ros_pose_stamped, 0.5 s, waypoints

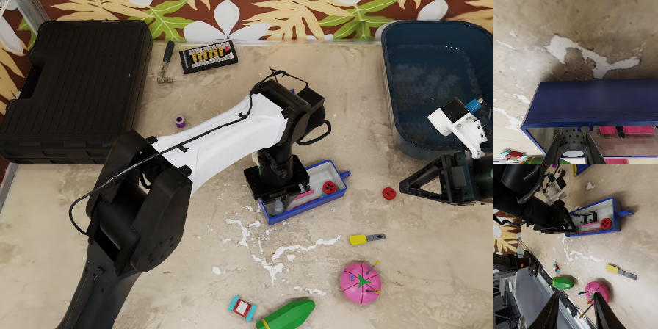R 261 -199 183, 11 75 -65, 26 -66 -71, 35. L 291 -2 36, -26 -7 -96, 36 -93 -3, 23. Camera 18 24 703, 47 5 -88, 3 -100 -4
right_pose: {position: {x: 0.2606, y: -0.1991, z: 0.1828}, orientation: {x: -0.904, y: -0.096, z: -0.106, w: 0.402}}
right_gripper: {position: 0.0347}
left_pose: {position: {x: 0.2906, y: -0.0017, z: 0.0363}, orientation: {x: 0.974, y: 0.181, z: -0.136, w: 0.009}}
left_gripper: {position: 0.0226}

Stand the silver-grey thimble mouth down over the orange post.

right_pose: {position: {x: 0.2603, y: -0.1991, z: 0.1829}, orientation: {x: -0.904, y: -0.096, z: -0.107, w: 0.402}}
right_gripper: {position: 0.0341}
left_pose: {position: {x: 0.2903, y: -0.0015, z: 0.0322}, orientation: {x: 0.973, y: 0.175, z: -0.148, w: 0.020}}
left_gripper: {position: 0.0352}
